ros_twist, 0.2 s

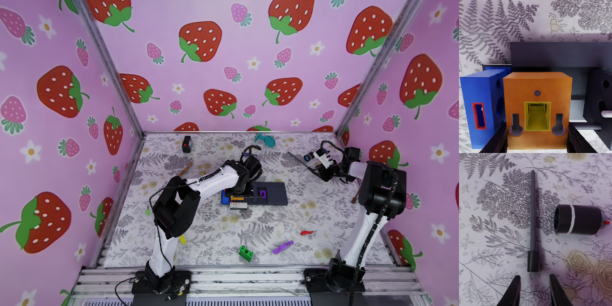R 472 -367 28, 56 42 -72, 60 -80 0, 29. L 324 29 69, 24 -1 -97, -3 -100 1, 56. Camera -123 66 883, 64 0 -77, -1 -100 0

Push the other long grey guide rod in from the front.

right_twist: {linear: {x: 0.020, y: 0.012, z: -0.014}, angular: {x: -0.02, y: -0.05, z: -0.03}}
right_gripper: {position: 0.030}
left_twist: {linear: {x: 0.000, y: 0.000, z: 0.000}, angular: {x: 0.00, y: 0.00, z: 0.00}}
left_gripper: {position: 0.015}
